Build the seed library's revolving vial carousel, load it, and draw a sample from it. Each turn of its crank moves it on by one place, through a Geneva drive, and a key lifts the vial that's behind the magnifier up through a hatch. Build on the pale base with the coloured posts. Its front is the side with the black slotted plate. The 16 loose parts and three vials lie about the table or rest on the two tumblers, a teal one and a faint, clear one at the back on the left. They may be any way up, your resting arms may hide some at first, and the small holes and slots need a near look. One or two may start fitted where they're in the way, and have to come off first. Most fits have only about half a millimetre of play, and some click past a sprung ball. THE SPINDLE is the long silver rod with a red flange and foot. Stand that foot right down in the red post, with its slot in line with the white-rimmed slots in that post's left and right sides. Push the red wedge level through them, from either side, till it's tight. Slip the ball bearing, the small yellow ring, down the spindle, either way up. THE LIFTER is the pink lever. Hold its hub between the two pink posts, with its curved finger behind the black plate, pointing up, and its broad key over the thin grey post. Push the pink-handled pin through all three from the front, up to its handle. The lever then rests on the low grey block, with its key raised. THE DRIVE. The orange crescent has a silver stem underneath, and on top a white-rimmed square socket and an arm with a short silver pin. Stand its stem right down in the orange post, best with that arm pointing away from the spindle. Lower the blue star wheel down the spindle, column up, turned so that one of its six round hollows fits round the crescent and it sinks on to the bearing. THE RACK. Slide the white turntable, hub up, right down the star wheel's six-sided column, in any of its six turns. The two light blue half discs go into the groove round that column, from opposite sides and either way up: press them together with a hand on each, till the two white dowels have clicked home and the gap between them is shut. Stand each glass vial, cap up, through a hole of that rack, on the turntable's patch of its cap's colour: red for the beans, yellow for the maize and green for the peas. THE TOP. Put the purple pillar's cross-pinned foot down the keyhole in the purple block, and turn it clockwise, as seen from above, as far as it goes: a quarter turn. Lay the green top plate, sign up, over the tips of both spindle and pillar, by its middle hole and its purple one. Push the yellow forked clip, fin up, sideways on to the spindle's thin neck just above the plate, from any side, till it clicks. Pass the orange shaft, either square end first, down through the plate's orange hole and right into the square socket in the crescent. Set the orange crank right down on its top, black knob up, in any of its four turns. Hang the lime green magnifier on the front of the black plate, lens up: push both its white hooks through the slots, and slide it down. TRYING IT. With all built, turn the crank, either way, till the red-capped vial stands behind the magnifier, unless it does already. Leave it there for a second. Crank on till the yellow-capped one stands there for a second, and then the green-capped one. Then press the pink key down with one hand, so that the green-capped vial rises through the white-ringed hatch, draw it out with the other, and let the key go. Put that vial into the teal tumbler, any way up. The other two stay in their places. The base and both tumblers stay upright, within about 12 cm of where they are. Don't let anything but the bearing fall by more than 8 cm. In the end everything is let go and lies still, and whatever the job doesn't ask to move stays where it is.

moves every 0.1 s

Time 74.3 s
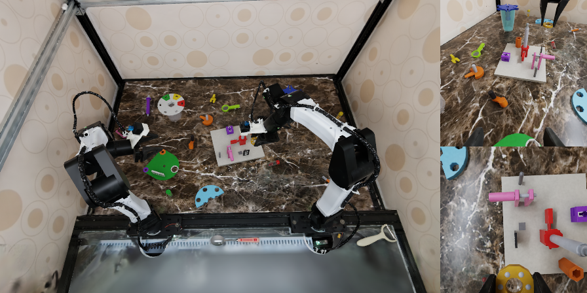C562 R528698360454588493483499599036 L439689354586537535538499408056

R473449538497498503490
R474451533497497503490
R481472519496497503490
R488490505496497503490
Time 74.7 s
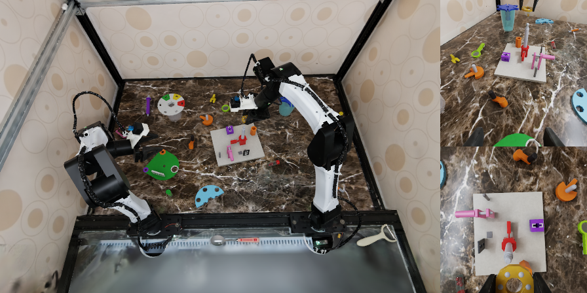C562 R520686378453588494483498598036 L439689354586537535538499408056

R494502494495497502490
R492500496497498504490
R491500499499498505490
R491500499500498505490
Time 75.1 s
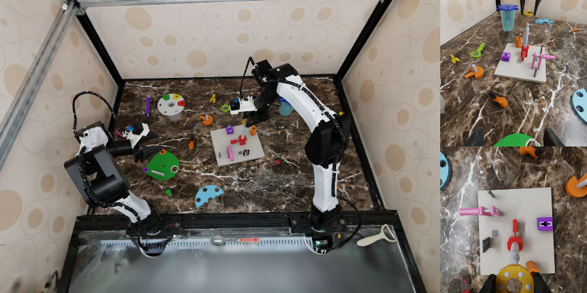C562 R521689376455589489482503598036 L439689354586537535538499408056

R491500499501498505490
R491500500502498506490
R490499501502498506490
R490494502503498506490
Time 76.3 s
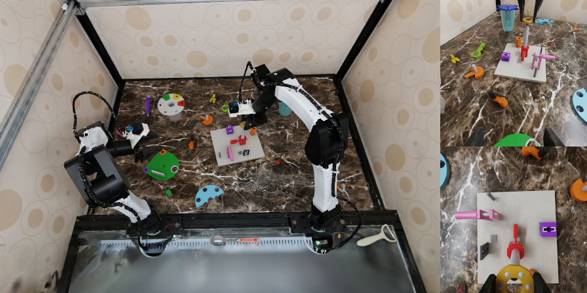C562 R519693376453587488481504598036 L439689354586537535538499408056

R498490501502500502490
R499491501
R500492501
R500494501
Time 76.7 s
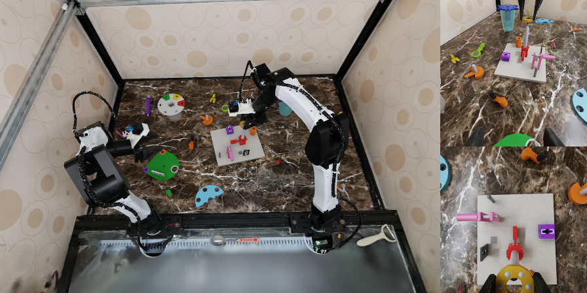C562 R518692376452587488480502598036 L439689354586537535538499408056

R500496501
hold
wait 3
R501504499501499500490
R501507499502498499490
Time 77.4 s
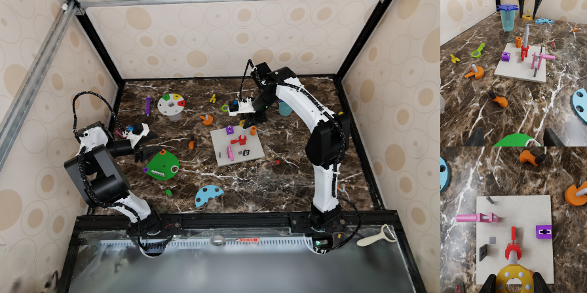C562 R518691376451587490480500598036 L439689354586537535538499408056

R501509498502498499490
R501512498501497498490
R502514498500497498490
R503514499500498497490
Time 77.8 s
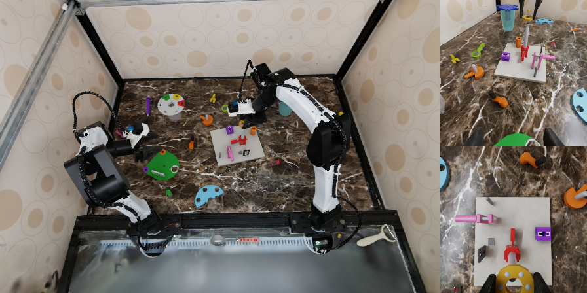C562 R517691376451586490479499598036 L439689354586537535538499408056

R503516499499499497490
R503517499498499497490
R504518499498499497490
R504520499497499496490
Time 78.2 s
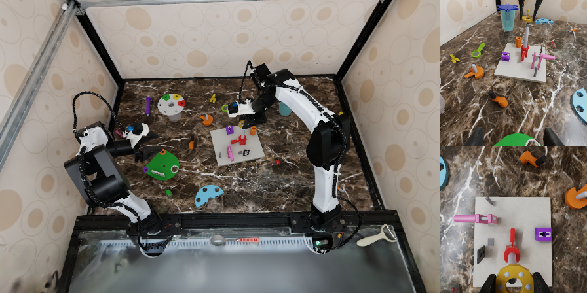C562 R517692376451586490478499598036 L439689354586537535538499408056

R504523499497499496490
R503522499497499496490
R504525500497499496490
R504527500497499496490
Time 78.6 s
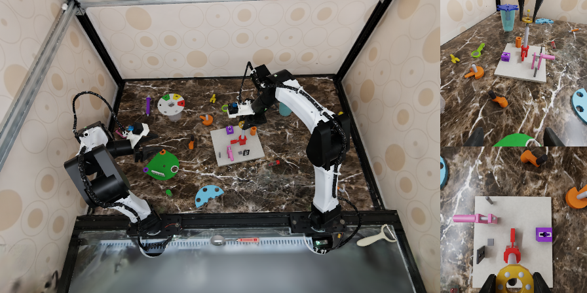C562 R517693376451586490478499598036 L439689354586537535538499408056

R504528499497499496490
R504529499497499496490
R503528500498500497490
R503527500498500497490
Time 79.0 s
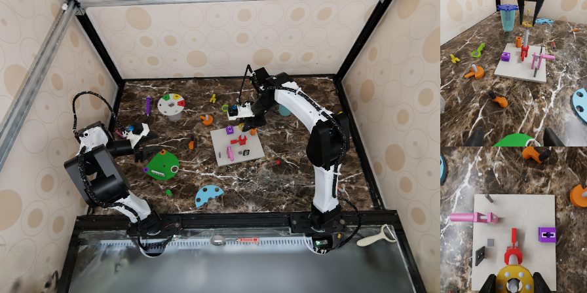C562 R517696376451587489478499598036 L439689354586537535538499408056

R503526501498500497490
R503524501498500497490
R503524501498500497490
R504526500498500497490
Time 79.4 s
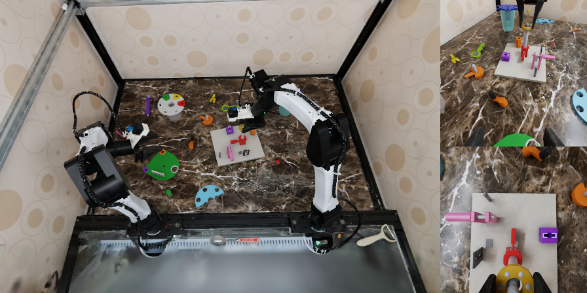C562 R517698376451586490478499598036 L439689354586537535538499408056

R503528500498500497490
R503527500498500497490
R500500500500500500490
hold
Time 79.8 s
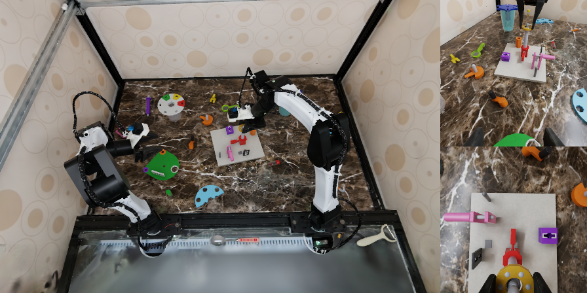C562 R517699376450586490478498598036 L439689354586537535538499408056

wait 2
R501504500499500498490
R502508500498500497490
R502508500498500497490
R502512500498500497490
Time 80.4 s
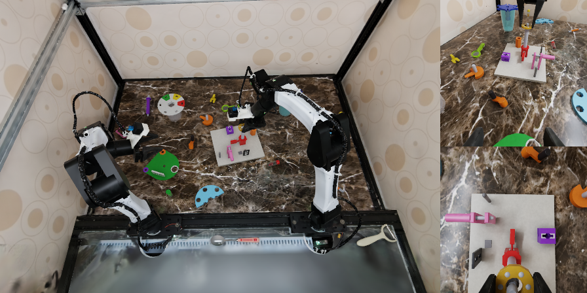C562 R517697376450586491478498597036 L439689354586537535538499408056

R503516499497500496490
R503519500497500497490
R503522500497500497490
R502524500497500497490
R502527500497500497490
R503530499497500496490
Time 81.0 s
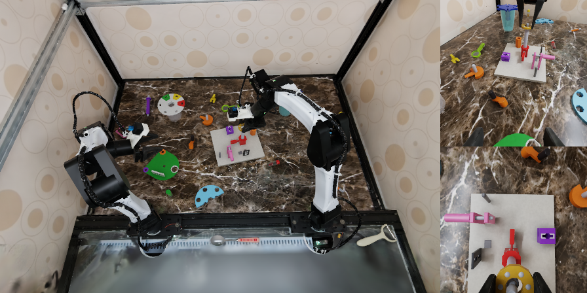C562 R517698376450586491478498597036 L439689354586537535538499408056

R503532499497500496490
R500500500500500500490
R500500500
hold
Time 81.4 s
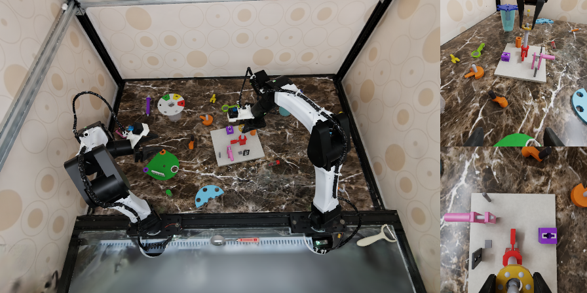C562 R517698376450586491478498598036 L439689354586537535538499408056

R500502500
R500502500
R500503500
R500504500
R500498500
R500493500
R500493500
R500494500
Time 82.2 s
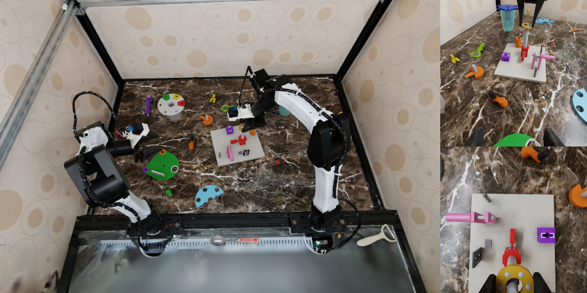C562 R517697376450586491478498597036 L439689354586537535538499408056

R500498500
hold
hold
hold
hold
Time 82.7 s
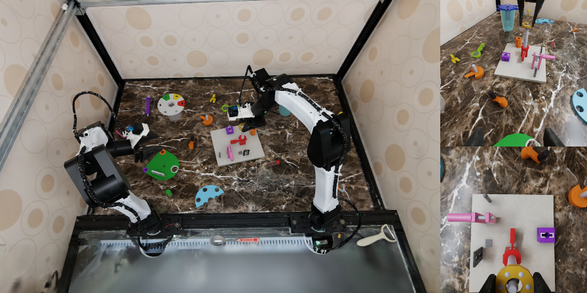C562 R517696376450586491478498597036 L439689354586537535538499408056

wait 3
R501504500
R502507499500500498490
R503509499
R503511499499500497490
R504513499499500497490
R504515499498500496490
R504517499498500496490
R504520499497500496490
R504523499497500496490
R503523499497500496490
R503526499497500496490
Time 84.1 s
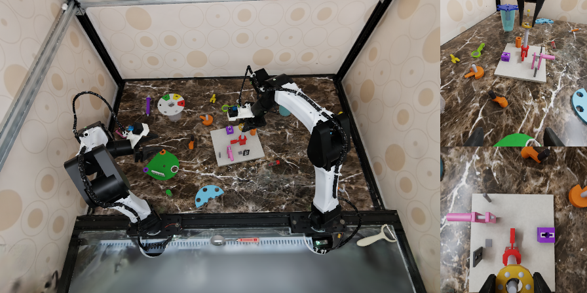C562 R517697376451587491478498597036 L439689354586537535538499408056

R503527499497500496490
R503528499497500496490
R504528500497500496490
R504530500498500497490
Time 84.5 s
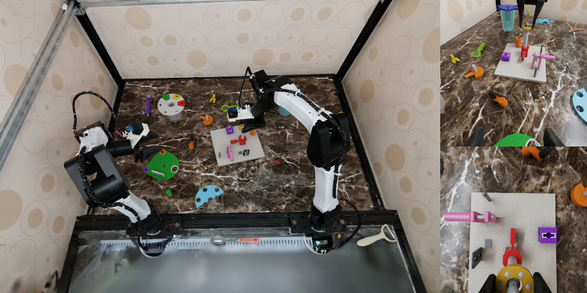C562 R517698376451587491478498597036 L439689354586537535538499408056

R503531500498500497490
R500500500500500500490
hold
hold
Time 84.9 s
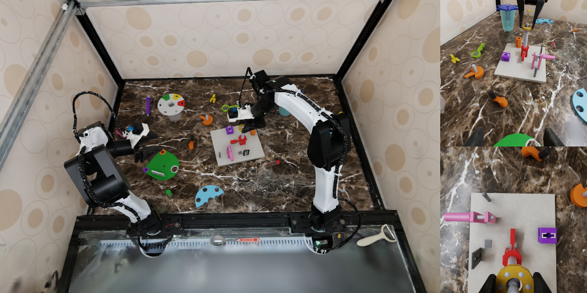C562 R517698376450586491478497597036 L439689354586537535538499408056

R500503500
R501506500499500498490
R502510500498500496490
R502512500498500496490
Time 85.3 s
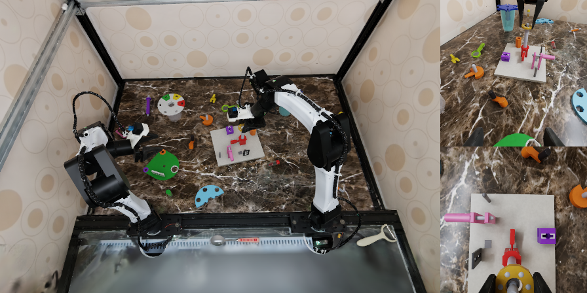C562 R517698376451586491478497597036 L439689354586537535538499408056

R503516500497500496490
R503519500497500497490
R503522500497500497490
R503524500497500497490
R503527500497500497490
R503530500497501497490
R500500500500500500490
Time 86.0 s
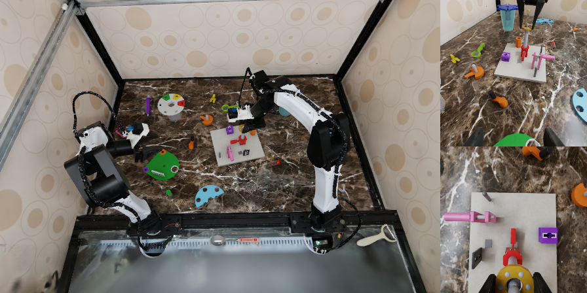C562 R517699376451587491478498597036 L439689354586537535538499408056

R500500500
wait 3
R500502500
R500503500
R500497500
R500492500
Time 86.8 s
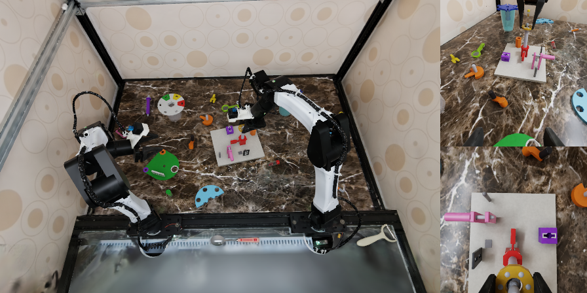C562 R517698376451587491478498597036 L439689354586537535538499408056

R500492500
R500493500
R500496499
R500497500
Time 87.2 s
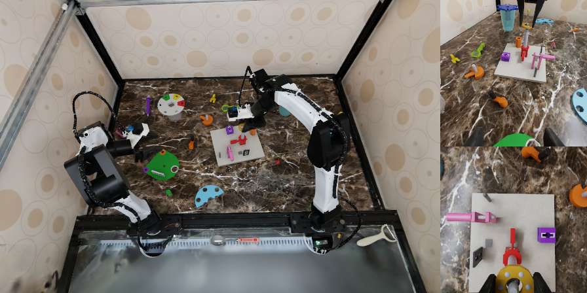C562 R517697376451587491478498597036 L439689354586537535538499408056

R500498500
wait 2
R502502500500500499490
R503505500
R504506500500500498490
R504508500
R504509500499501498490
R504511500498501497490
R504514500497501497490
R504517500497501497490
R504519500497501497490
R504520500497501497490
R504523500497501497490
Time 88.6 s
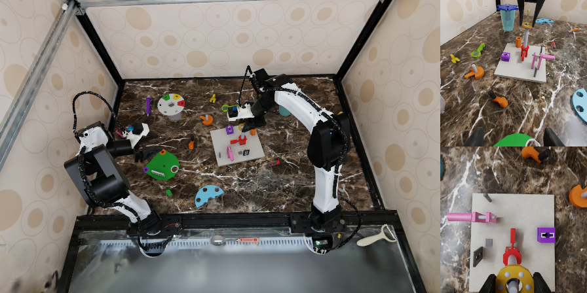C562 R517697376451587491477497597036 L439689354586537535538499408056

R503526500497501497490
R503526500497501497490
R504526500497501497490
R503527500497501497490
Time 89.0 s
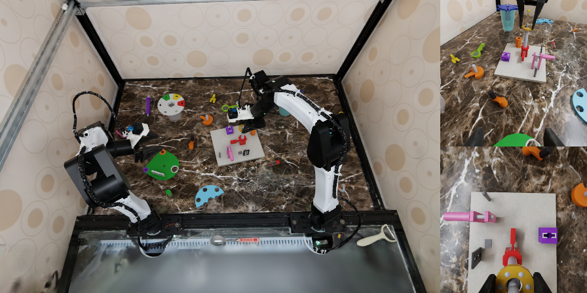C562 R517699376451587491477498597036 L439689354586537535538499408056

R503527500497501497490
R500500500500500500490
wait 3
R501504500499500499490
R502507500499501498490
R502507500
R502510500
R502513500
R502513500
R502516500
R502519500
R502522500
R500500500500500500490
hold
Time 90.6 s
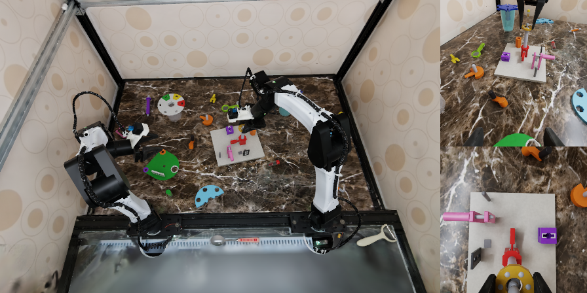C562 R517698376451587491477497597036 L439689354586537535538499408056

hold
R500502500
R500503500
R500503500
R500503500
R501504500
R502506500
R503507500
R504508500498501499490
R504509500
R504510500
R504511500
R505512500497501499490
R504512499497501499490
R504512499497501499490
R503512499497501499490
R504512499497501499490
R503512499497501499490
R503512499497501499490
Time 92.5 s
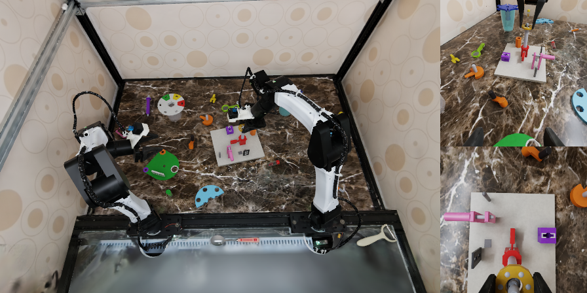C562 R517698376451587491477497597036 L439689354586537535538499408056

R502511498
R503509498
R503509498
R504509499
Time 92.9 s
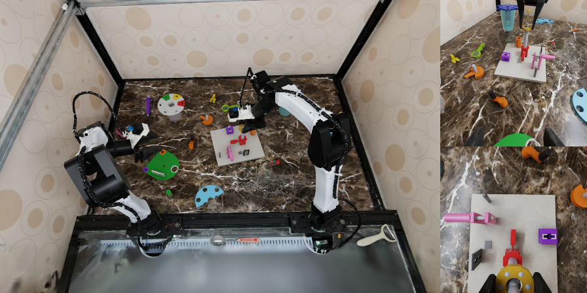C562 R517699376449585490478498598036 L439689354586537535538499408056

R504509500499500497490
R504509500499500496490
R504509500499500496490
R505507500499500497490
R506506500499500496490
R505506500499500496490
R505506500499500497490
R505506500499500497490
R505506500499500496490
R504506499499500496490
R504506499500500497490
R505506500500500497490
R505506500500500497490
R505506500500500497490
R505506500500500497490
R506505499499500497490
R508504499499500497490
R509504499500500497490
R509503498499500497490
R508505497499500497490
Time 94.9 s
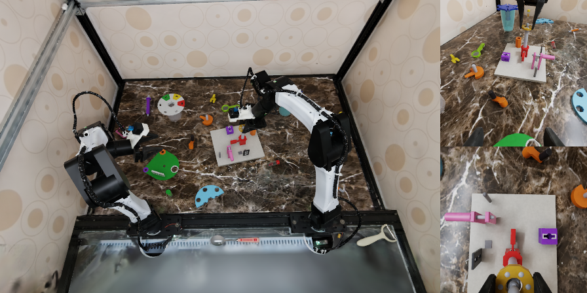C562 R517699376449585490477498597036 L439689354586537535538499408056

R508506498499500497490
R508507498499501497490
R508508498499501496490
R507509498499501496490
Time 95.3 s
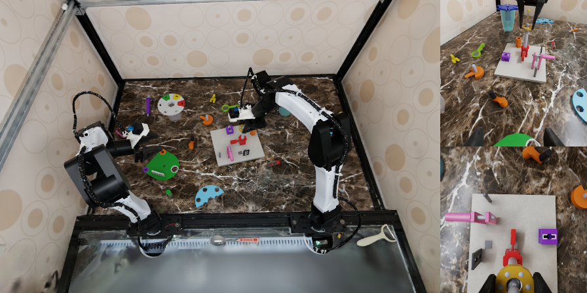C562 R517699376448585490477498597036 L439689354586537535538499408056

R507511498499501496490
R507511498499501496490
R507511498499501496490
R508511498500501495490
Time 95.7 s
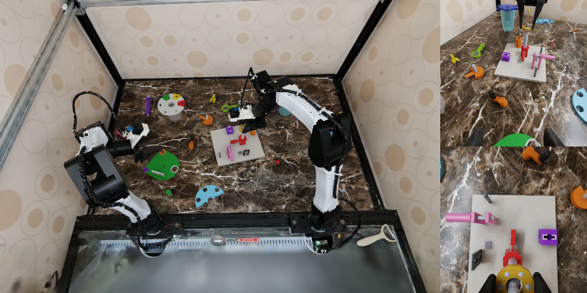C562 R517699376448585490477498597036 L439689354586537535538499408056

R508511498500501495490
R508511498500501495490
R508511499499501495490
R508511499499501495490
R508511499499501495490
R505506499499501493490
R502501500499501492490
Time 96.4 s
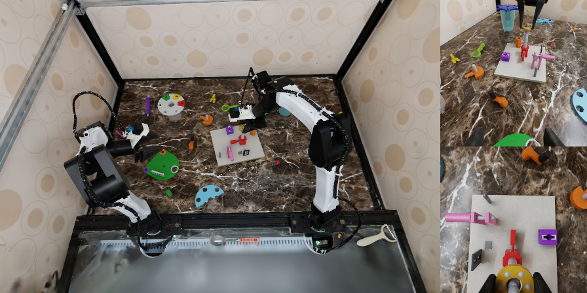C562 R517699376448585490477498597036 L439689354586537535538499408056

R503501501499501492490
R504502501500502493490
R504501501501502495490
R504501502501502496490
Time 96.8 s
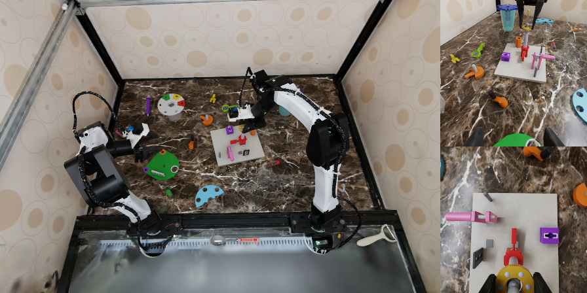C562 R517699376450586489478500597036 L439689354586537535538499408056

R504501502501501496490
R504501501501501496490
R504501502501501496490
R504501501501501496490
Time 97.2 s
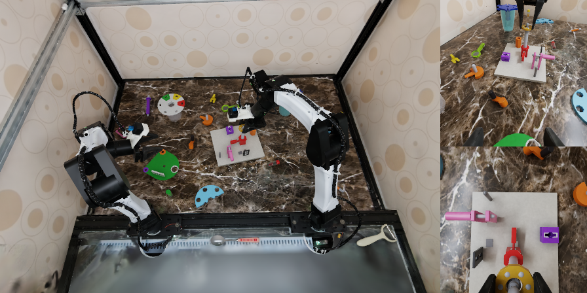C562 R518699376452587489478499597036 L439689354586537535538499408056

R503501501501501497490
R503501502
R503501502
R502500501
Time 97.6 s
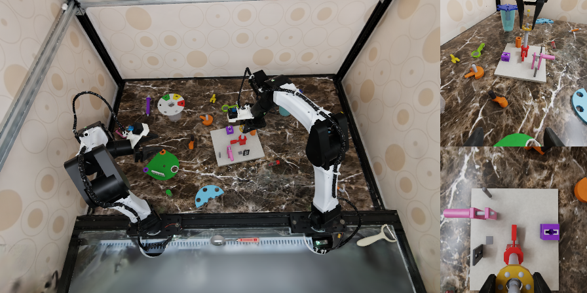C562 R518700376454588490478500598036 L439689354586537535538499408056

hold
R498497500
R498495500
R498495500
R498495500
R498495500
R498495500
R498495500
R498495500
R498495500
R498495500
R499496500
R499496500
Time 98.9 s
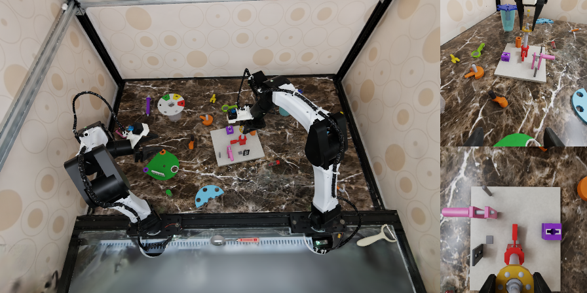C562 R518700376455589489478500598036 L439689354586537535538499408056

R499496500
R499496500
R499496500
R499500500
R499503500
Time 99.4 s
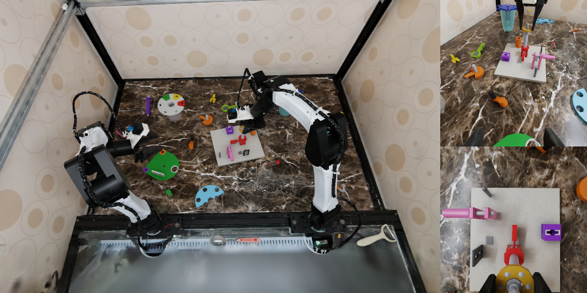C562 R518700376454588489478500598036 L439689354586537535538499408056

R499506500
R500508499
R500510499
R500511500
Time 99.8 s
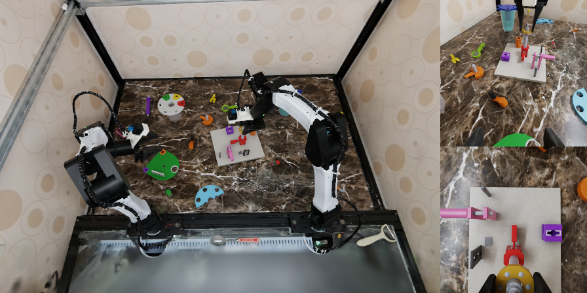C562 R518702376454588490478500598036 L439689354586537535538499408056

R500511500
R500510500
R500511500500500501490
R500512499
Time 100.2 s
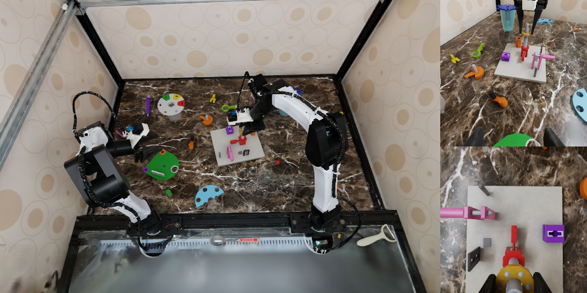C562 R518704376454588490478500598036 L439689354586537535538499408056

R500513499
R500511500
R500510500
R500511499
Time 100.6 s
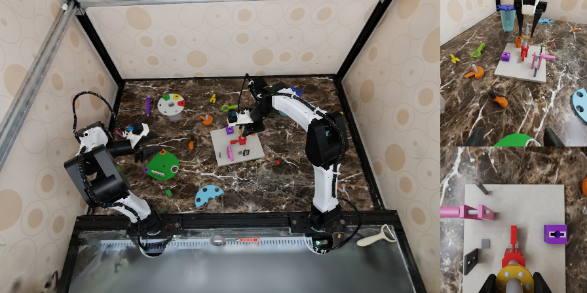C562 R518706376453588490478499598036 L439689354586537535538499408056

R500513499
R500513499
R499513500
R500514500499500501490
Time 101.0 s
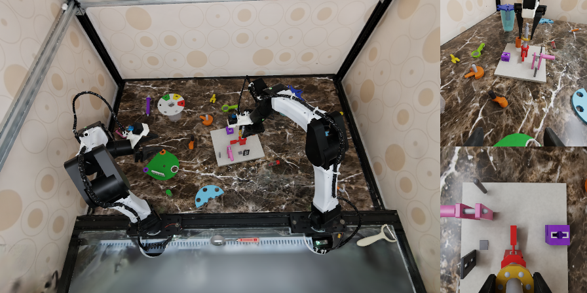C562 R518708376453588490478499598036 L439689354586537535538499408056

R500515499
R500515499
R499516499
R500517499
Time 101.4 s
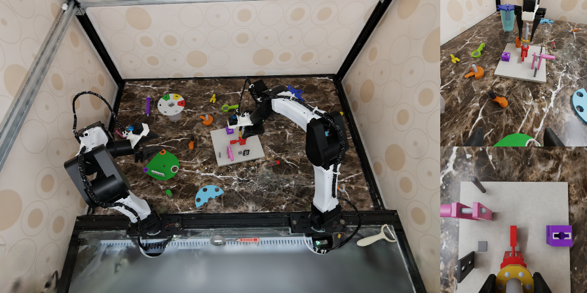C562 R518710376452587490478499598036 L439689354586537535538499408056

R500518499
R500517499
R500514500
R500513499
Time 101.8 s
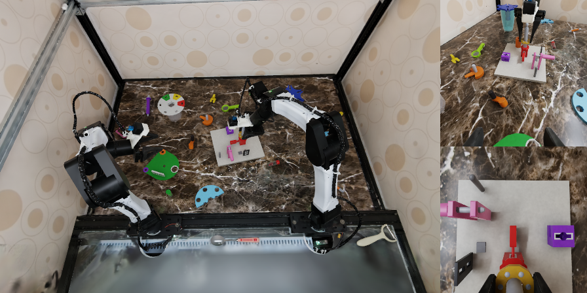C562 R518712376452587491478498598036 L439689354586537535538499408056

R500513499
R500513499
R500513499
R500512499
R500510499
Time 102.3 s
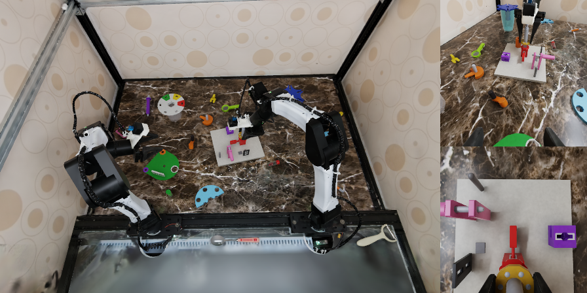C562 R518713376452587491478499598036 L439689354586537535538499408056

R500509499
R500506499
R500503499
hold
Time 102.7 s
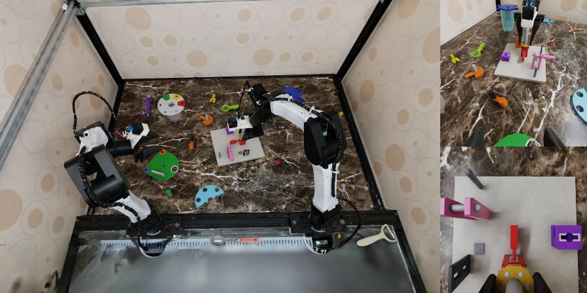C562 R518715376452587490478500598036 L439689354586537535538499408056

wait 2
R500500500500500500514
R500500500500500500512
R500500500500500500512
hold
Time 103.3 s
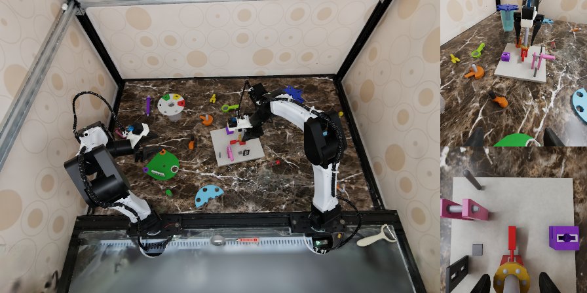C562 R518715376451587490478499598048 L439689354586537535538499408056

R501500498
R501500498
R501500498
R501500498
R501500498
R501500498
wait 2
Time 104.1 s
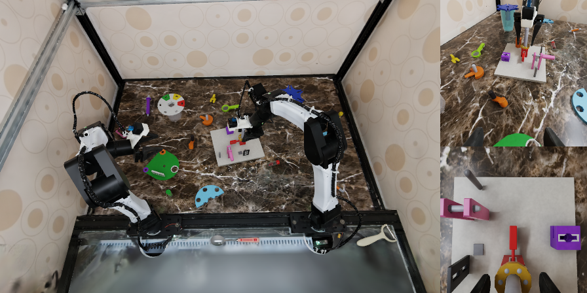C562 R518715376452587490478499598048 L439689354586537535538499408056

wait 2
R503492501502500501500 L496503502499494500500
R505483501504501502500 L492507504498488501500
R512470502502500501500 L488511507497482501500
R517456504501500500500 L485512511498478501500
